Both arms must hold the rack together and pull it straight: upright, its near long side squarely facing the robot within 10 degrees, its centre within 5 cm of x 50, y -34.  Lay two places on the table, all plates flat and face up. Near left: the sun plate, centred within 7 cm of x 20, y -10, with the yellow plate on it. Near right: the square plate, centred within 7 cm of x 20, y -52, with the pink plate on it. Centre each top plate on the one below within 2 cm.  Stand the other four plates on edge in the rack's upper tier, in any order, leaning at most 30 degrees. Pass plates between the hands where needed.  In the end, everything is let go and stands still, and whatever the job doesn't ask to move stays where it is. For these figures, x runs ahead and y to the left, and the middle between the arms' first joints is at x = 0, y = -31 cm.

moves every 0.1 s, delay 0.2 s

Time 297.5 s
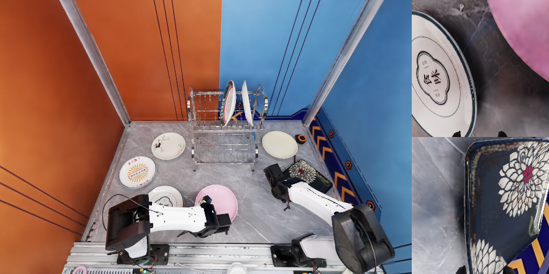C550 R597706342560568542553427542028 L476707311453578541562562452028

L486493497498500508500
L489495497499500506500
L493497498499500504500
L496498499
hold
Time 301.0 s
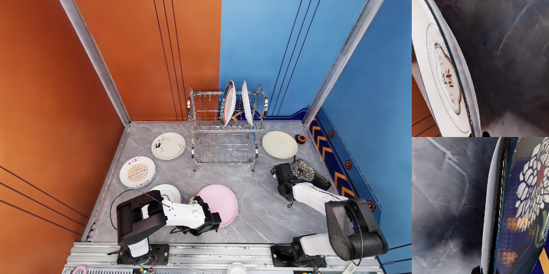C550 R604711346557571541556430544007 L465712316439565545547576454005

R507478505506503494495 L494433514521505508500
R507478506506503494495 L498428518524506503496
R507478506506503494495 L503429520526506497496
R508478507506503494495 L505431520525506494496
R507480509507503494495 L506435518524506492496
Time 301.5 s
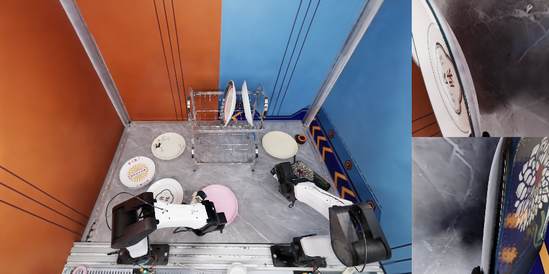C550 R604711344556573539556432547007 L469701318442563552554577466005

R507483509507503495495 L507437517522506491496
R507488506505503495495 L508437515521506489496
R505493504504502496495 L509436514521506487496
R503496503503501497495 L510435513520506485496
R501497503 L510434512519506484496
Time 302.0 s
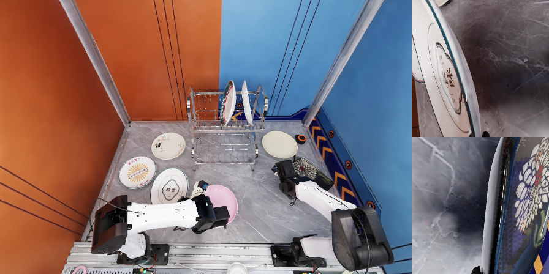C550 R605707345559569541554428544007 L477685322460567563574564479005

R500499503 L511433511518506483496
R499500502 L513433510517507481496
L514432508516508480496
L514431506515509480496
L508444506514507486496
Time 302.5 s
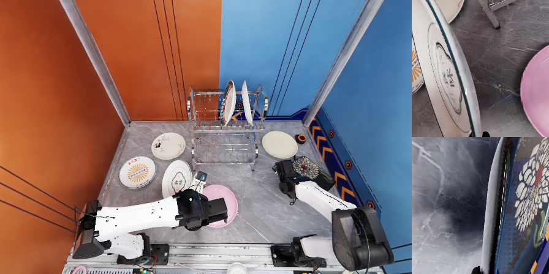C550 R606706346561567542553426542007 L485667323484570569589540480005

R500502499 L509446504512507486496
R500502499 L510445503511508485496
R500502499 L509448502511507486496
R500502498 L510441501511508482496
R500502498 L510438501511509481496
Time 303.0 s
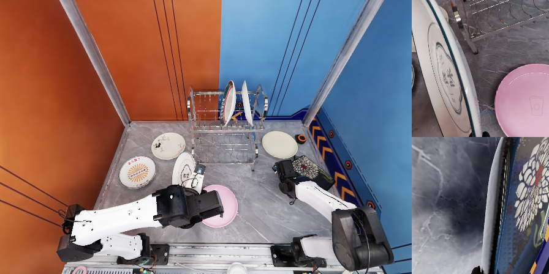C550 R606705347561567542553426541007 L489655322501569572593526475005

R500502498 L510441501511508482496
R500502498 L511436501512508481496
R500502499 L511435501512508481496
R500502498 L512434501512509480496
R500502499 L508443502512506483496
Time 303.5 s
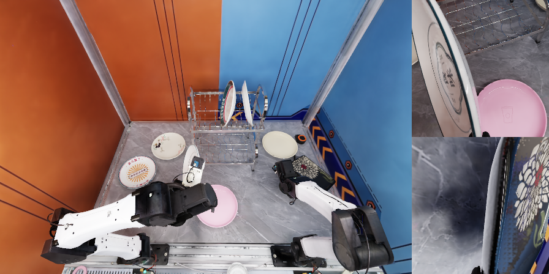C550 R606705347561567542553426541007 L493641321521565573593510464005

R500502499 L505445502512505484496
R500502499 L504447503512504485496
R500502499 L504446503512504484496
L502446503512503484496
L500447504511502484496
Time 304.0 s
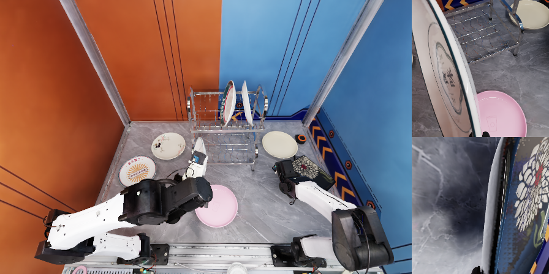C550 R606706347561567542553426542007 L497633320533560573590505456005

L499448504511501484496
L499449503510500484496
L498449503510500484496
L498449504510500483496
L498451504510500484496
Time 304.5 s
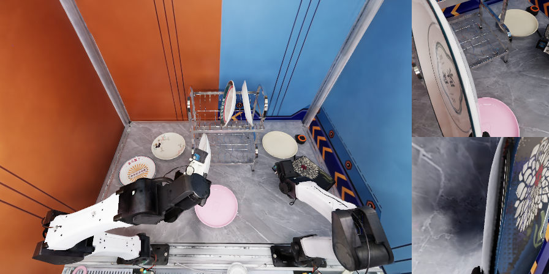C550 R606706346561567542553426542007 L498629319538557573588503452005

L497454504509499485496
L495455504509498485496
L494456504509497485496
L494458504509497485496
L494458504508497485496
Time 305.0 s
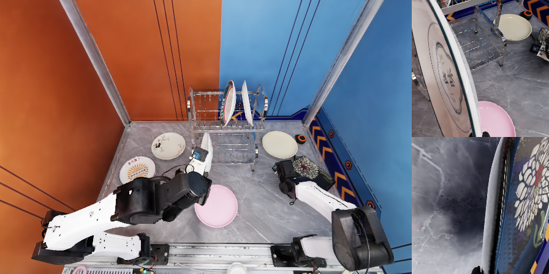C550 R606706347561567542553426542007 L499627319541556572586502450005

L494458504508497485496
L494461504508497487496
L495471505507497490496
L498485504505497495496
L502497503
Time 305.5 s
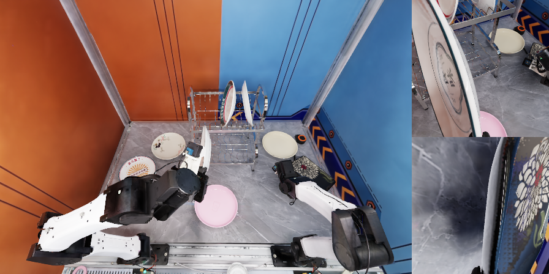C550 R606706347561567542553426542007 L497617319546547576587495451005

L504503501
L504505500
L504505499
L504505499
L502504499
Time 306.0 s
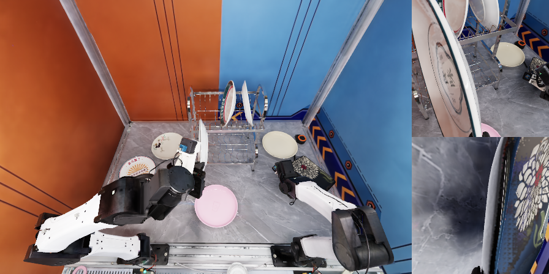C550 R606706347561567542553426542007 L497615320545543578588494453005

L501503499
L500502499
L500502499
L500502499
L500502499
L500502499
L500502499
L500502499
L500502499
L500502499
R495499497500501500495 L500502499
R490499495
R483498491500502498495 L503492503501501498496
R480497486499504496495 L506483506503502497496
R479495482499505494495 L510469513505503494496
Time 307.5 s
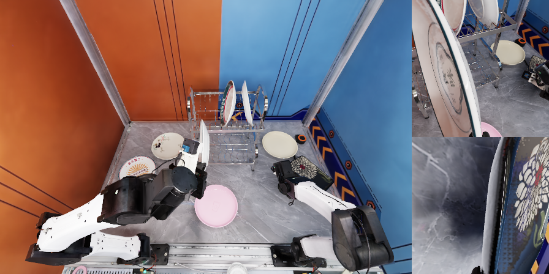C550 R603706347559568543553426542007 L497616320545544578588495452005

R480491480500506493495 L514457519508503491496
R489487485501507493495 L512458518508502491496
R492486486502506492495 L513457520509502491496
R494487484502506491495 L514457525509503492496
R493487482501504489494 L515456529509502491496
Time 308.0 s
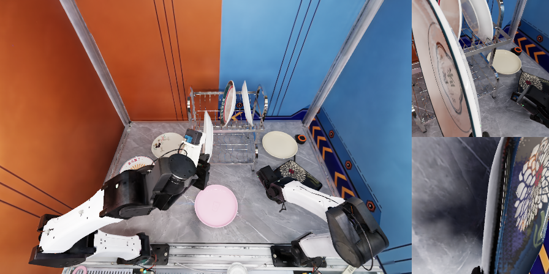C550 R590708342558569543553428544007 L501609325548539578586495449005

R490487481500503489495 L515457534509502492496
R491486481501502489495 L514459536509503492496
R494486480501502488494 L513461537509503492496
R494486479501501487494 L511465538509504492496
R494485478501500486495 L510467539508504492496
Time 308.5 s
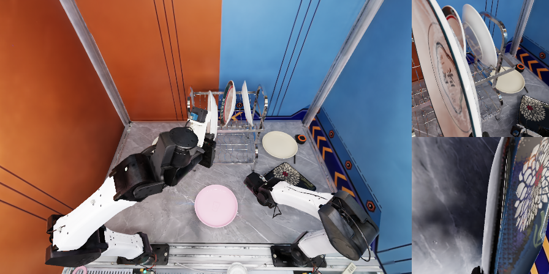C550 R581709338558567545552426543007 L504602338547534581587497451005

R495484478502499486495 L509468538508505492496
R494484477502498486494 L507470540508505492496
R494484476503497485495 L507473540507505492496
R494485477503496485495 L506473538507505491496
R494486477503495486494 L507476536507505491496
